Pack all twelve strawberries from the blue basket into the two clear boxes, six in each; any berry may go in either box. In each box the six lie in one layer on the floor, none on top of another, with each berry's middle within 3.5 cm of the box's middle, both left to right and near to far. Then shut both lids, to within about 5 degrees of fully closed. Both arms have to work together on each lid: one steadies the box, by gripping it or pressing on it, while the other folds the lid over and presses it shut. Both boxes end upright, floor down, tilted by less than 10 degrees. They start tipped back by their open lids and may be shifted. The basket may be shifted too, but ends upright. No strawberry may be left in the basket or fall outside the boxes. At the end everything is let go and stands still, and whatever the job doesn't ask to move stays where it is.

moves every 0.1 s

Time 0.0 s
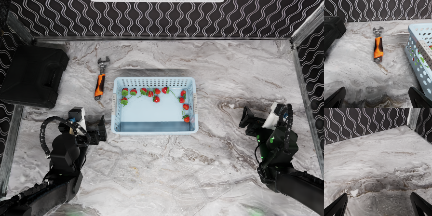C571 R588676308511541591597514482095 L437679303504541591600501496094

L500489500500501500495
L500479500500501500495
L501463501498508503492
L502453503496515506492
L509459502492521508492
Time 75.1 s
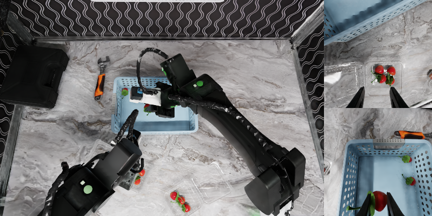C571 R489663304436577500498498600023 L474666262515594529591498458037

R530481469508493496500 L480481529502506497500
R528479471510493497500 L480487533503508496500
R527481472510492497500 L491491537504510495500
R528484472509492496500 L499495542505512494500
R528486471509492495500 L515495545507512493500
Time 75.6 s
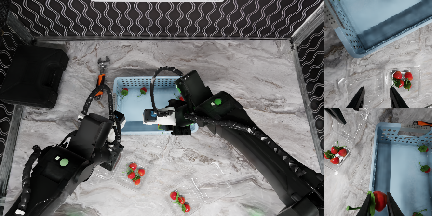C571 R499662291441581498490495599023 L464664273517594528590497456037

R528488469508493495500 L525493547508512492500
R528489466507493494500 L535491546509510492500
R527490465507492494500 L540491545509509492500
R524491463506492494500 L543491541508507492500
R521493459506491493500 L546492537508506493500
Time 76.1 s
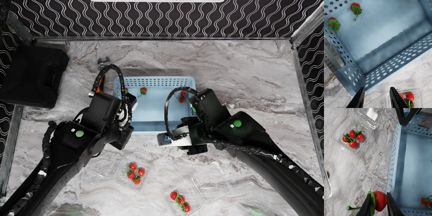C571 R511661276447585499481490598023 L473666289526592530585494447037

R516495456505491493500 L548492534507506493500
R514496455505491493500 L548492533507505493500
R512497455505492493500 L547493534507504492500
R510497456504492492500 L548493533506504492500
R507498456504493492500 L548493532506504492500
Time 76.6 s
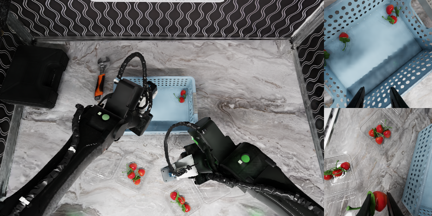C571 R514662258455589497469487594023 L488666300532589533581493442037

R505498456504494492500 L549493532506504492500
R503500456503495492500 L549494531506504492500
R502500457503496492500 L549494531505504493500
R503499473502499495500 L537494522504503494500
R503499476502500495500 L534494519504503494500
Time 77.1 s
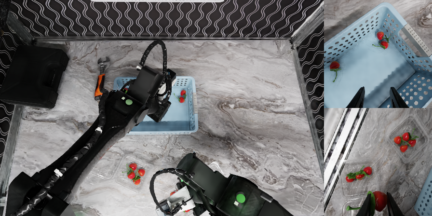C571 R513663241462592496458487590023 L501667310537586535578492438037

R503498478502500495500 L531495516503503494500
R501498475503499495500 L533495519503503494500
R503497482502500496500 L528497513503502495500
R505497487502501497500 L525498509502502496500
R505497489502501497500 L523497508502502496500
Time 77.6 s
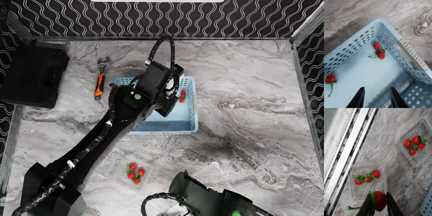C571 R513664234466594497456487589023 L508666315540584536577491436037

R504497487 L524496511502502496500
R503496488 L522498509502502496500
R504496490501500498500 L520499507501502496500
R503496491 L519499506501502497500
R503496491502500498500 L520498506501502496500
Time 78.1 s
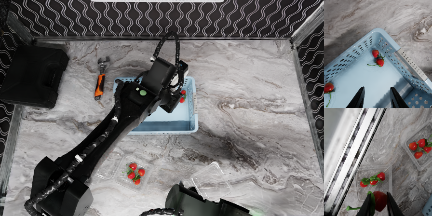C571 R512665229468595497454487588023 L511666318541583537576491436037

R503496491 L520497506501502496500
R504496494 L517498503501502497500
R505495497 L515498502501502497500
R505494499 L513499501501502497500
R505494499 L513499501501502497500
